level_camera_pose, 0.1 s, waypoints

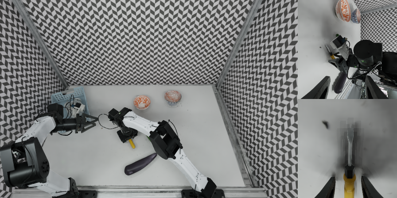R -122 882 410, 2 100 -1, 86 -1 51, 44. L -287 719 428, 86 40 32, 44 -90 -5, 55. Camera 895, 0 78 63, 100 1 0
R469720352502600499586499551044 L428680357586540532544410495055

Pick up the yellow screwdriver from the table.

R470720353501600500586500551044 L441676350595519526519402505048
